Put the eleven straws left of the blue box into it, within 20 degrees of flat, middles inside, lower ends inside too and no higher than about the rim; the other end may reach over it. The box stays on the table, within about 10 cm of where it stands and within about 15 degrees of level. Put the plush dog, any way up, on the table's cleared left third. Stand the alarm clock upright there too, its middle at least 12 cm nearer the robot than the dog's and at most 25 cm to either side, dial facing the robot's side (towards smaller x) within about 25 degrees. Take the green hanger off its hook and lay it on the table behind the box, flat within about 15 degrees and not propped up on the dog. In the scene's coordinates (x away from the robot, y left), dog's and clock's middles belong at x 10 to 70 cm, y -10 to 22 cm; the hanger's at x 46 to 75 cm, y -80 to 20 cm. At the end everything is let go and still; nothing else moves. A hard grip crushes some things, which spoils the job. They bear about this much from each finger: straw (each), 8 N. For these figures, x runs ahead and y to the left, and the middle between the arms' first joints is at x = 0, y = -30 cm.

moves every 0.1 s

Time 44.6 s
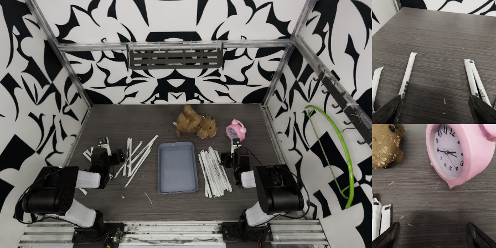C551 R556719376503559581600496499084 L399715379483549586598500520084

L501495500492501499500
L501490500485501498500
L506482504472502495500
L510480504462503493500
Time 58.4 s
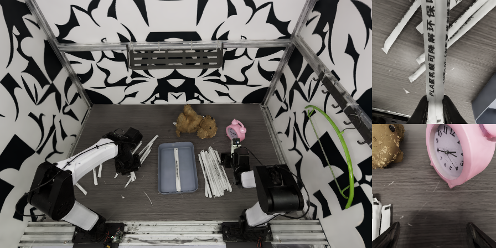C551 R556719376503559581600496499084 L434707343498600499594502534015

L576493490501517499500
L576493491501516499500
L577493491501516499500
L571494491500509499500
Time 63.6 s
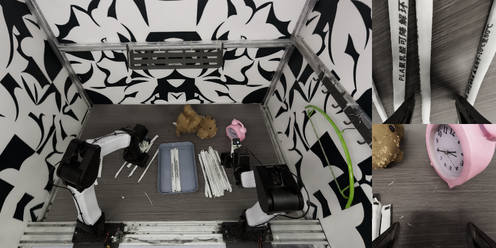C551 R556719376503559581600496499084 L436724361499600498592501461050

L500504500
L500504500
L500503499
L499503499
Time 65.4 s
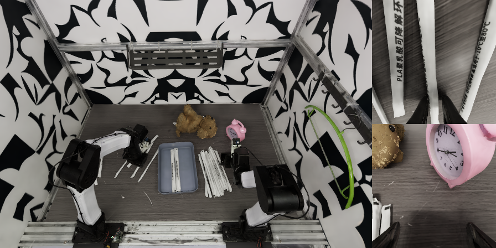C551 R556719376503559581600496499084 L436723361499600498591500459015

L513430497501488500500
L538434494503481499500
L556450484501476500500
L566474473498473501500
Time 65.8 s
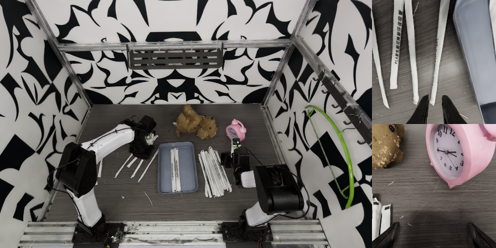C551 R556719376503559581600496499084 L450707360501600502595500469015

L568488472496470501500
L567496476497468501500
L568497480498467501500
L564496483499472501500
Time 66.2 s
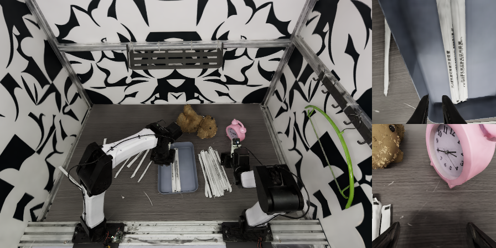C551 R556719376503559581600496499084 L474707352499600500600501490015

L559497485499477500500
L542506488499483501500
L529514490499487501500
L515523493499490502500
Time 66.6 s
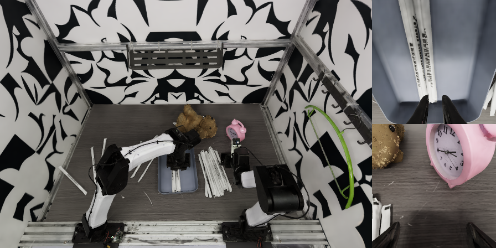C551 R556719376503559581600496499084 L489711348498600500600502502015

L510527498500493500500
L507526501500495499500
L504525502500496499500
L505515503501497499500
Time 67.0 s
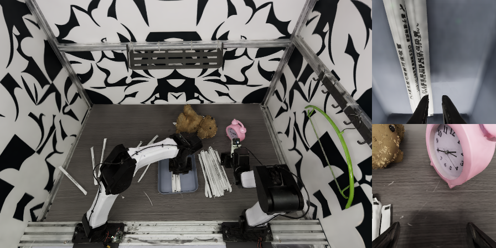C551 R556719376503559581600496499084 L490719347498600499600502505015

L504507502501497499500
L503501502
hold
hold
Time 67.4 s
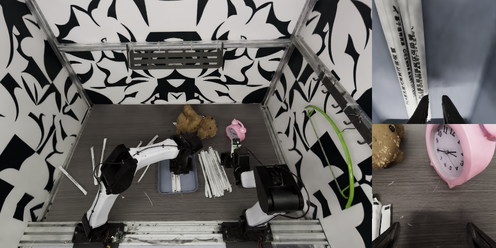C551 R556719376503559581600496499084 L491720348499600500600501506015

hold
hold
L499485500
L498471500
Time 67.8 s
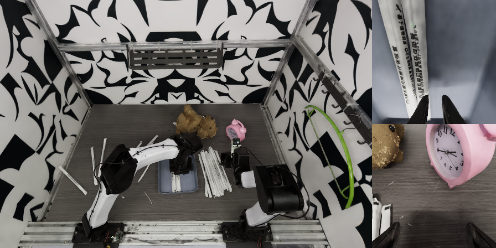C551 R556719376503559581600496499084 L490719348499600500600501508015

L477459505503509500540
L457453510507519499540
L431461513510526499540
L417469521513530498525
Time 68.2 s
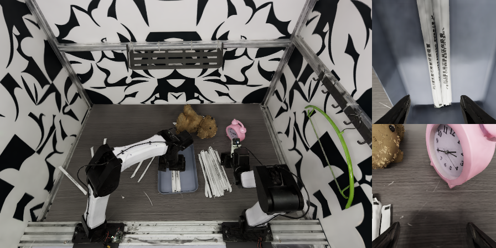C551 R556719376503559581600496499084 L477710348499600502600501494068

L416480525515533497516
L422488528516535497500
L431500528513528497500
L438509528511521497500
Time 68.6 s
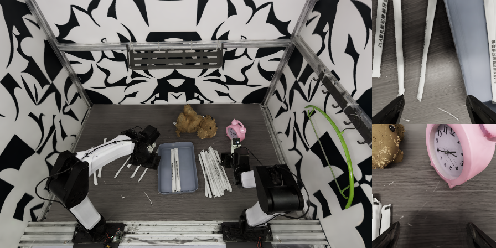C551 R556719376503559581600496499084 L448710354501600509596501474078

L462524522509515498500
L484535516508512497500
L502530512507511497500
L508524514507508496500
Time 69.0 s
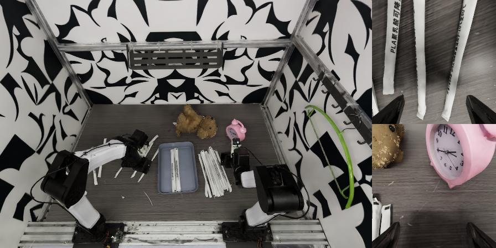C551 R556719376503559581600496499084 L438720355501600510594502467078

L508516515507505496500
L507511512506504496500
L505504510505503497500
L504502508504503498500
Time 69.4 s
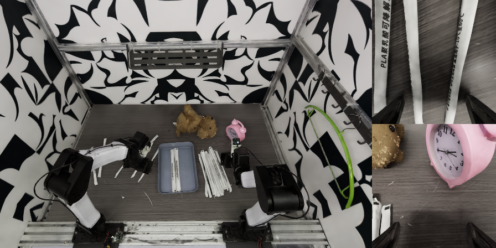C551 R556719376503559581600496499084 L440724357504599514594501465078

L502502505502502499500
L501502503
L501502502
L501502502
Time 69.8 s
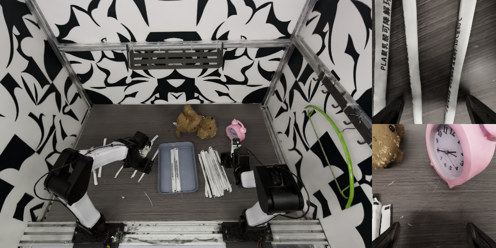C551 R556719376503559581600496499084 L440724358505599514593501464078

L501502502
L500502502
L500502501
L499502500
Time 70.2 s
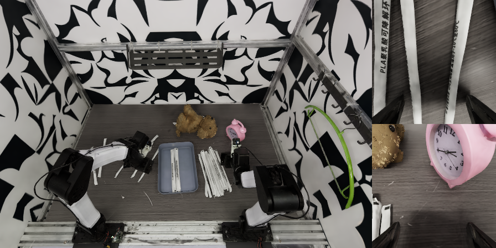C551 R556719376503559581600496499084 L441724358506599515593500463078

L499502500
L499502500
L499502499500500500460
L500502499500500500460
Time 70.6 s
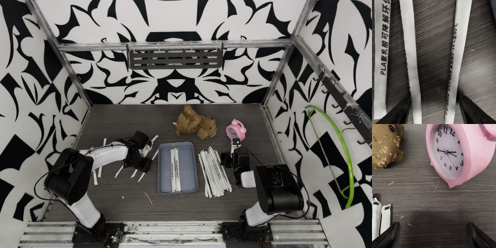C551 R556719376503559581600496499084 L441724359506599516593500463060

L499502498499500500460
L498502496498500501475
L497502495498500501484
L497502494
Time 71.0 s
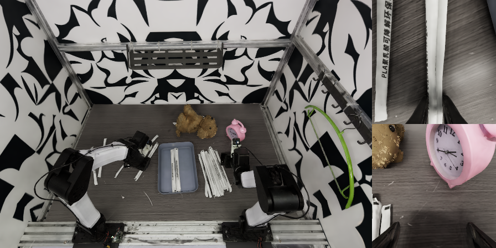C551 R556719376503559581600496499084 L441724360506598517593501462016

L497502494
L497502494
L497502494
L497502494
L497502494
L497502494
L497502494
L498502494
L498502494
L497502494
L497502494
L497487494
L497473494
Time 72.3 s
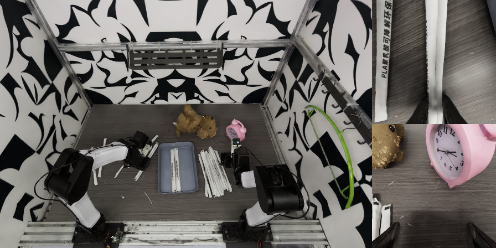C551 R556719376503559581600496499084 L441724359506598516593501462015

L508450493498492501500
L520427494500485500500
L547432492503478498500
L563450484503474499500
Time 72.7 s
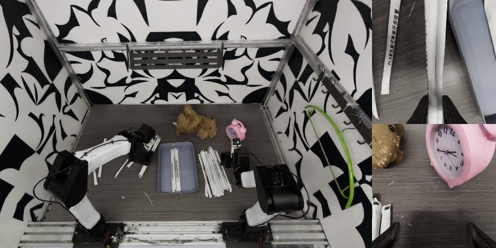C551 R556719376503559581600496499084 L451709358505598517595500470015

L570475474500470500500
L570489474498467501500
L566493480499468501500
L563490485502470501500
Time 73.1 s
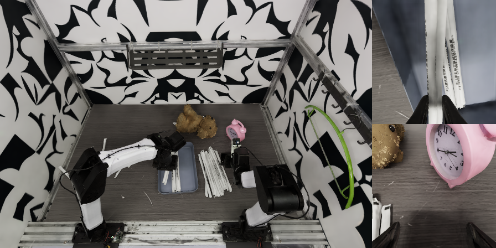C551 R556719376503559581600496499084 L477709349500599514599501490015

L550495489503477500500
L537503491503483500500
L518514495502487501500
L510520500502491501500
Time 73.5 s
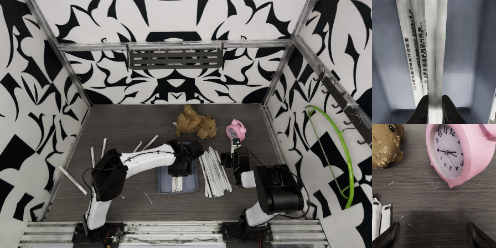C551 R556719376503559581600496499084 L490714345497599514600503502015

L506519505504493499500
L504517505504495498500
L503508504504496499500
L504500505504497498500
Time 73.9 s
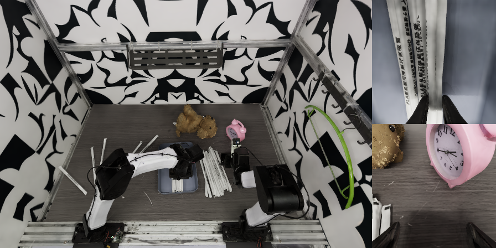C551 R556719376503559581600496499084 L490721345497599514600503506015

L504495504503498499500
L502493503503498499500
L502492502503498500500
L501492502503498500500
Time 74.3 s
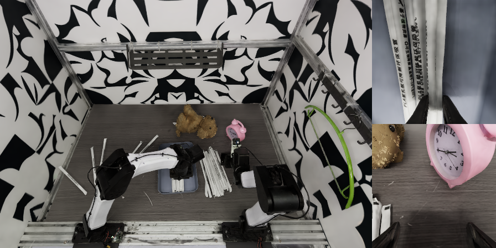C551 R556719376503559581600496499084 L490722346497599515600502506015

L501493502
L501493502
L501493502
L501494501
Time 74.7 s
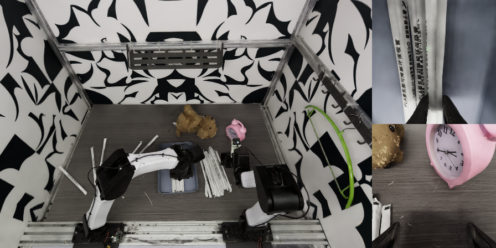C551 R556719376503559581600496499084 L490721346496599517600503508015

L502494501
L502495500
L502495500
L501497500
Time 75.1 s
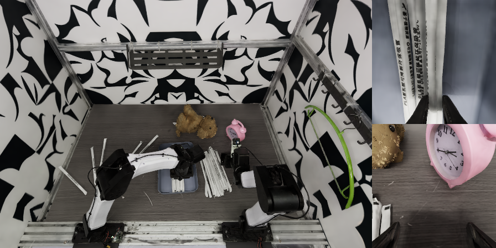C551 R556719376503559581600496499084 L491721346496598517600503508015

L500497500
L500497500
L500497500
L500497500
L500498500
hold
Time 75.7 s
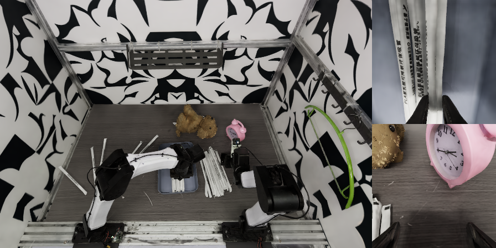C551 R556719376503559581600496499084 L491720346497598517600502508015

hold
hold
hold
L500501500499500500512
L500501500499500500512
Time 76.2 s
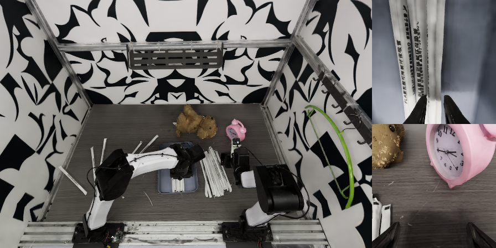C551 R556719376503559581600496499084 L491720346497598518600502508020

L499488500499500500508
L498474501
L483460510497509500540
L468452518495518500540
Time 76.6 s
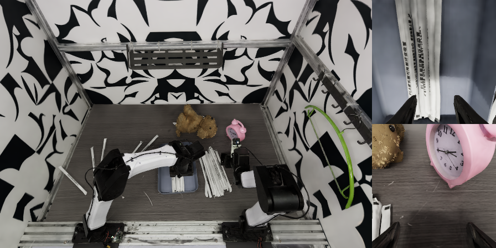C551 R556719376503559581600496499084 L489713347498599517600501504056

L446466527492525502533
L434483532491528503513
L430499530490531504506
L430508526488533504500
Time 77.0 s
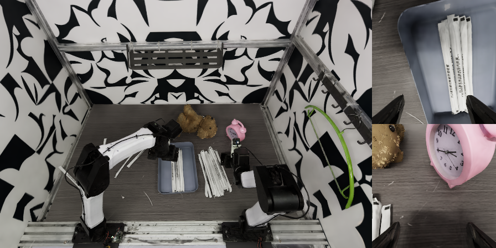C551 R556719376503559581600496499084 L471704359500599513599502489078

L433509525488535503500
L435506527489536501500
L436506527491531501500
L437506530493525500500
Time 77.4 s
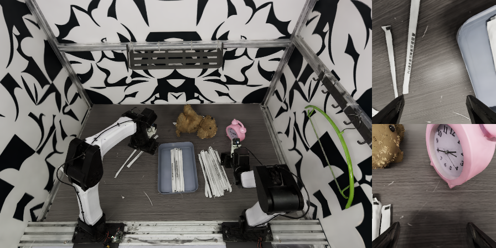C551 R556719376503559581600496499084 L444704371498600504593503463078

L447521528495519499500
L455537525495514499500
L475551514495511499500
L492559507496509498500
